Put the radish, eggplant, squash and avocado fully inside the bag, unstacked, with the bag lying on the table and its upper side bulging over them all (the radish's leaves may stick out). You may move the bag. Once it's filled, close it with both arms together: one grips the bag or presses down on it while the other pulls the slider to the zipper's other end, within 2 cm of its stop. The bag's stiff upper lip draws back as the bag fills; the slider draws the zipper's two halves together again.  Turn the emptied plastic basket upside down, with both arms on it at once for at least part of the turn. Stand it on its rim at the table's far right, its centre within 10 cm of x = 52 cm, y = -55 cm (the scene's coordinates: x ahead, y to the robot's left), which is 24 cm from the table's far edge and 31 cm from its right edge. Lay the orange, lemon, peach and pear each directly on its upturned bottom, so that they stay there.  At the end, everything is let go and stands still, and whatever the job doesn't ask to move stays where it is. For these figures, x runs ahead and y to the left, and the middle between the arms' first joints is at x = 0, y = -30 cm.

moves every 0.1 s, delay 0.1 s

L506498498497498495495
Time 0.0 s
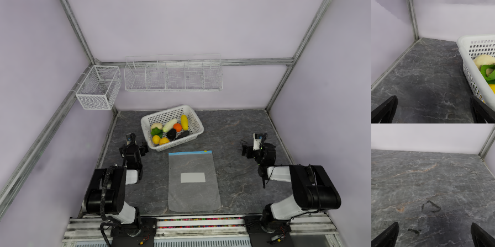C550 R593703383499543590600497503095 L424695378467532589594504534096

L511495497494496489495
L516490496493494484492
L516485497493491481494
L516492493490490479492
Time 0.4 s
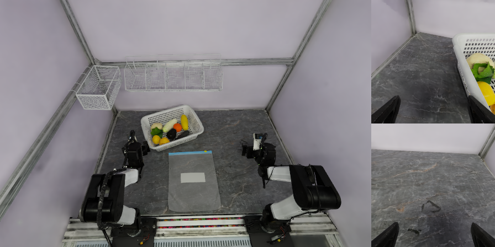C550 R593703383499543590600497503095 L429693378469539587594497535088

L516499490486489478494
L516502487485488478491
L516500486485488478494
L517499485485487478491
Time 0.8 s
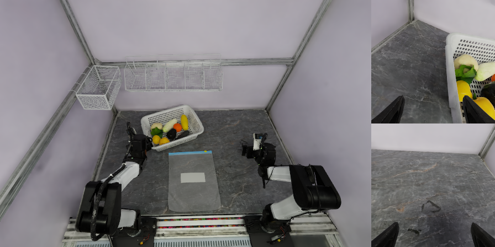C550 R593703383499543590600497503095 L435690378472553580588482543077

L517497484485487478494
L519496484485487478491
L521498484484487479494
L523502484483486479491
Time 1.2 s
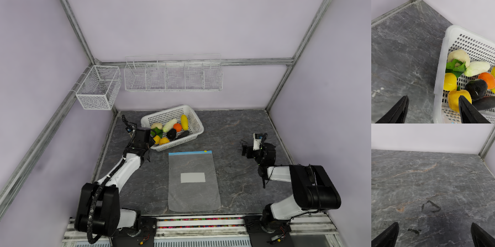C550 R593703383499543590600497503095 L441685376477567571578469555065

L524505484482485480493
L523506483481484481490
L523505483481483482493
L523504483481482484491
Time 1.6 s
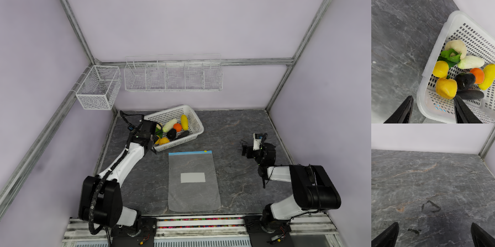C550 R593703383499543590600497503095 L450683375483581557561463570051

L523504482481481485494
L523505482480480487490
L522506481479479489493
L521506481478478490491
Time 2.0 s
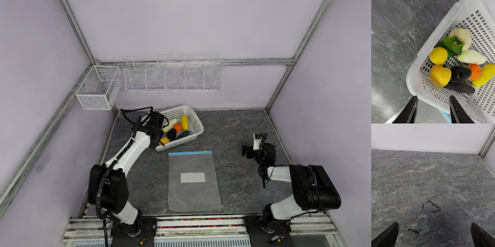C550 R593703383499543590600497503095 L457682375487589545545465582041

L520506480478478492494
L520506478477478492491
L520505477477478493494
L520505476476478493491
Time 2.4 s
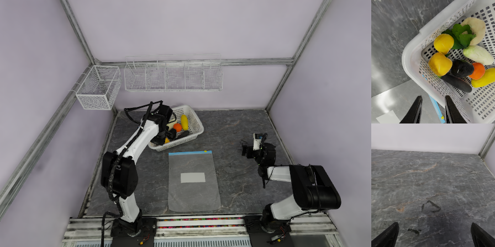C550 R593703383499543590600497503095 L466682376490596526522476595028

L520505475476478494493
L512505475480484496500
L504505475485490499500
L498504476488494501500
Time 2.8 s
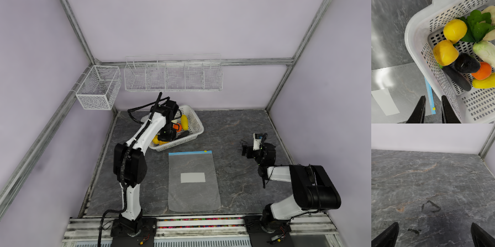C550 R593703383499543590600497503095 L472683376494599513506487599022

L497502481491496502500
L497501484492498502500
L498501486493499502500
L498502488494499502500
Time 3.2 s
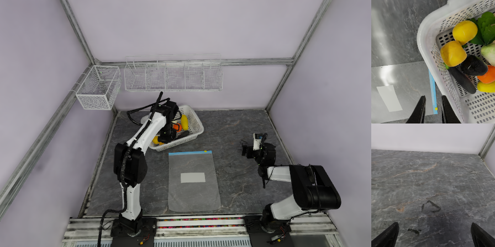C550 R593703383499543590600497503095 L471683373494599510503490599022

L499503491495499501500
L499503494497500501500
L499501497
hold
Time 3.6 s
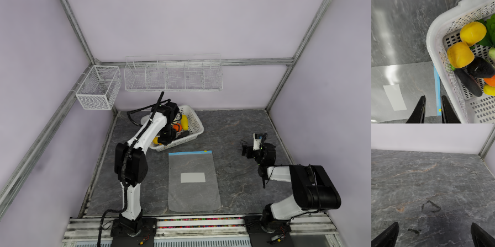C550 R593703383499543590600497503095 L471683371493600505502495600022

hold
hold
hold
hold
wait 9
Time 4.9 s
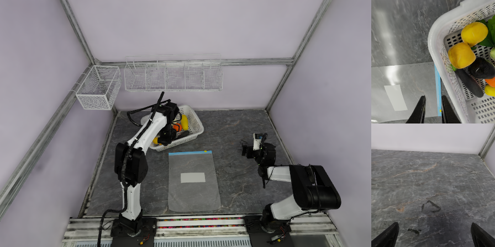C550 R593703383499543590600497503095 L471684371493600505502495600022

R486498500498493496500
R471496501497486492500
R459493502496480489494
R452486505497477488494
R453481506499476487493
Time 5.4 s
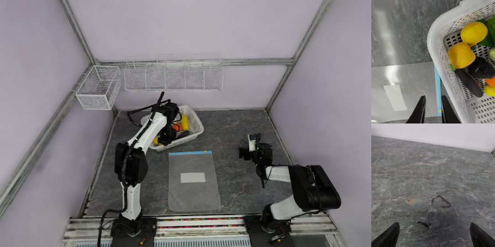C550 R584705381489549586598489518090 L471684371493600505502495600022

R453482505498476487500
R453485503497475487495
R453486502496475487500
R453487501496475487495
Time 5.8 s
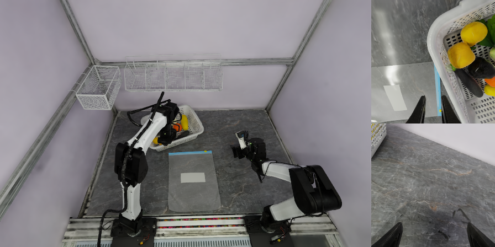C550 R570702383476554581589478541084 L471684371493600505502495600022

R453489500495475486500
R452491499495475486495
R452495498494475486500
R452498496493475486495
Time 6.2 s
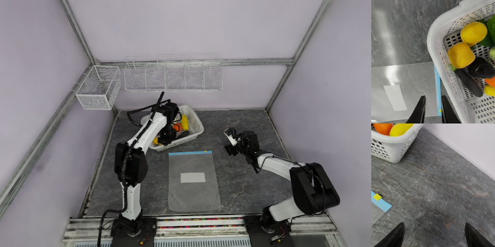C550 R557697384466559573575470559079 L471684371493600505502495600022

R453498495493474486500
R453497495494474487494
R452496494495474488500
R466499493496481491500
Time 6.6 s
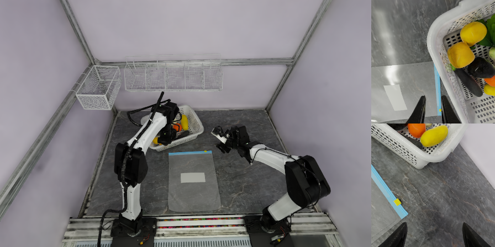C550 R543696384458567561554464576072 L471683371493600505502495600022

R466499493496481491500
R464498494496479491500
R468496496496482493500
R464494494497480493493
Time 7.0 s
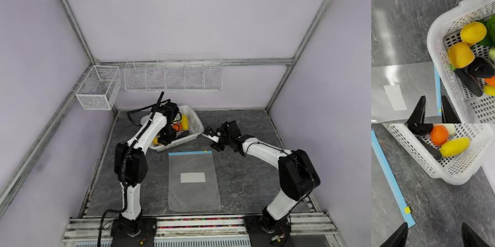C550 R533695384454572552536462585071 L471683371493600505502495600022

R462496492496479492493
R467496493497482494500
R464497492496481494500
R463498490496479492500
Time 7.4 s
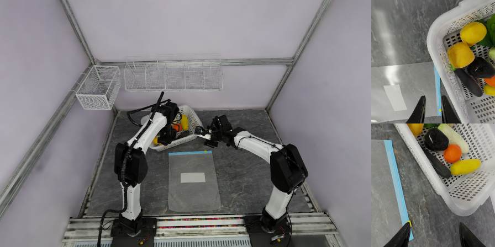C550 R522693385450575543518460590065 L471683371493600505502495600022

R468497493496482494500
R464497490496480493492
R466498487495479492492
R470498489495482493500
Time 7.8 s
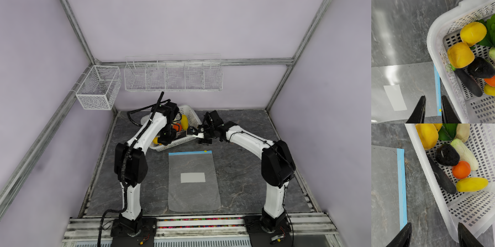C550 R511691386449579533497460592057 L471683371493600505502495600022

R472500487495483493500
R477502485494484493500
R478501487495485494500
R481501486495486495500
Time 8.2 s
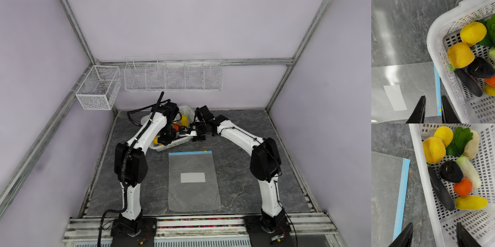C550 R502690387449582526482461590057 L471683371493600505502495600022

R485502485494488495495
R487502486494490496495
R489502487495491496500
R493503486495493497500
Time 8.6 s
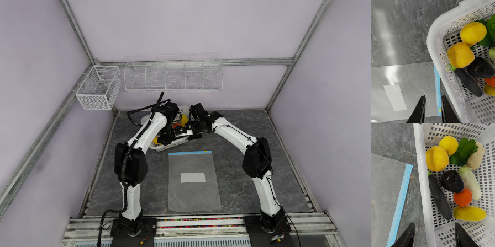C550 R498689386450584521474462589053 L471683371493600505502495600022

R496503487495495498500
R498503487495496499500
R497502489496497499500
R497501490496497500500
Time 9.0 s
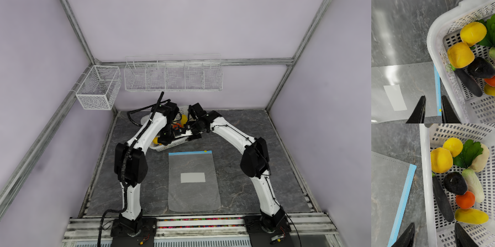C550 R497690385451585519471464588053 L471683371493600505502495600022

R496501491496497500500
R496501492497497500500
R497501494
R499501496
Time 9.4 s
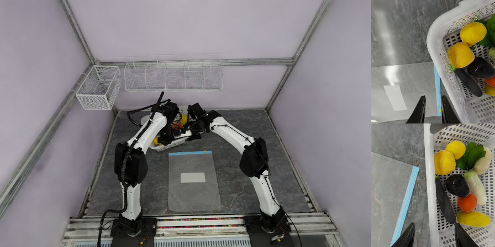C550 R497690383451586516469466589053 L471683371493600505502495600022

hold
hold
hold
hold
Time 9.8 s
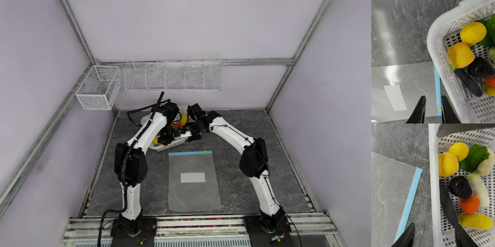C550 R496690383451586514468467589053 L471683371493600505502495600022

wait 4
L485500500
L471501500
R492509503500499499500 L464500500
R486516504 L464497503
R483521503500498498500 L473496504
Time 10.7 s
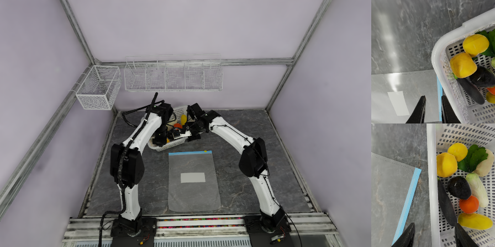C550 R495691384450585515468466588053 L462684369492600504501496600022

R485520499499497498500 L482498504
R487514500 L490500504
R491509501 L495500503
R494507501 L498500503
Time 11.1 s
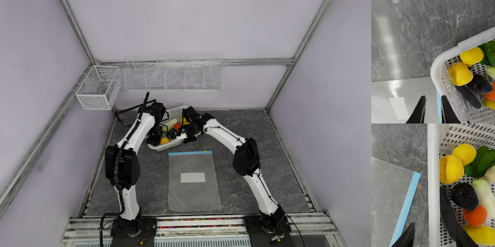C550 R491697384451587512465468588053 L458684370492600504503496600022

R493506502 L499499502
R492507503 L499499502
R492507503 L499499502
R492507503 L499499502
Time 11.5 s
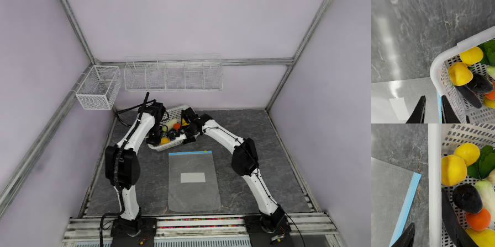C550 R490700384452587511465469588053 L457684370492600505504495600022

R493505502
R494502502502501500495
R495500502502501500495
R496499502502501500492
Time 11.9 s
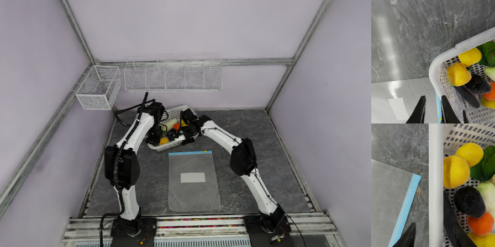C550 R488702384451587511464469588048 L457684370493600505503495600022

R498499502502501500492
R498500502501501500492
R498500502501501500492
R499501501501501500492
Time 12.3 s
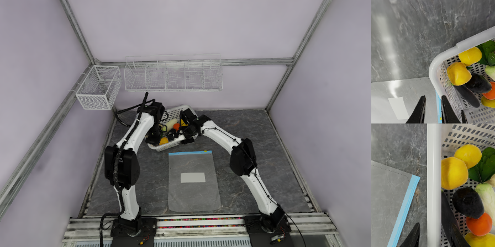C550 R488701384451586512464468588038 L457684370493600505503495600022

R500501501501501500492
R500501501501501499492
R502502500500501499492
R502502499499501499492
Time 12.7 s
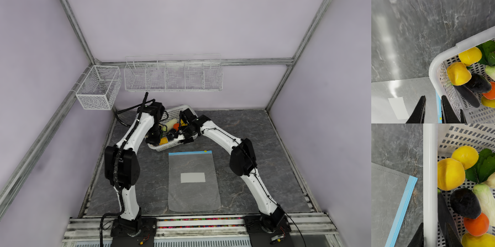C550 R487701385451586513465466587026 L457684370493600505503495600022

R502502498499501499492
R502502498499500499492
R502502498499500499492
R502500499500500500493
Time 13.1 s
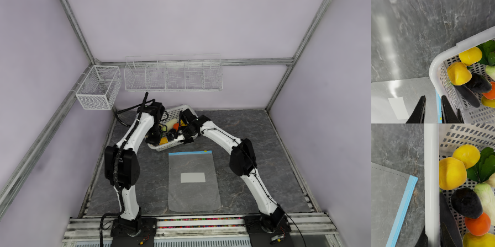C550 R487702385451586513465467588016 L457684370493600505503495600022

R502500499499500500495
R502501499499500500495
R502500499499500500506
R502501499
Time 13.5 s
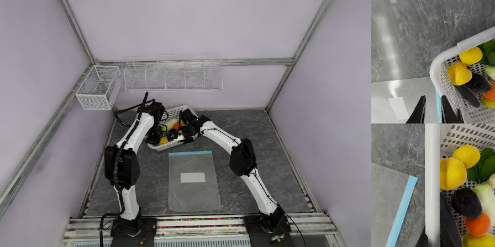C550 R487702385451586513465466588015 L457684370493600505503495600022

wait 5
R501501498
R500500498
R500500498
hold
hold
hold
R513500497499504499500
R525501495499507499500
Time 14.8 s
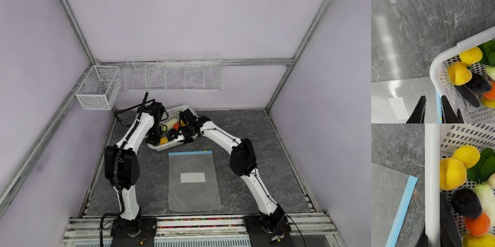C550 R487702385451586514465466587015 L457684370493600505503495600022

R537501493499511499500
R544500497499514499500
R546501503501516499500
R547500507502518499500
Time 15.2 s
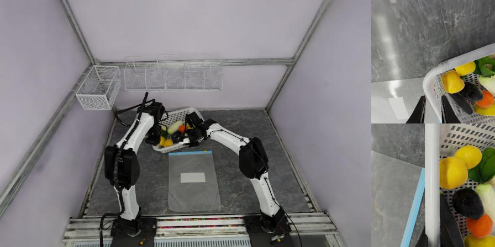C550 R496702379451586514470469590015 L457684370493600505503495600022

R547500508503518499500
R548500509503519498500
R548500509503519498500 L510509503
R549500510503519498500 L520518506499500501500
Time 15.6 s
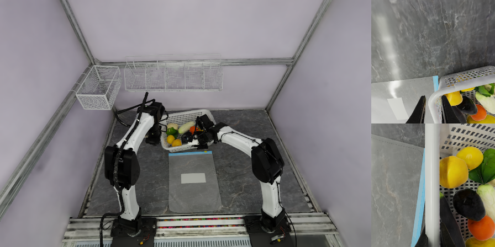C550 R511702377453586520485470594015 L457684370493600505503495600022

R549500509504519497500 L529526510
R550500509504519497500 L534535511497499501500
R550500508504519497500 L534540514496498501500
R550500508504519497500 L532538515497497501500
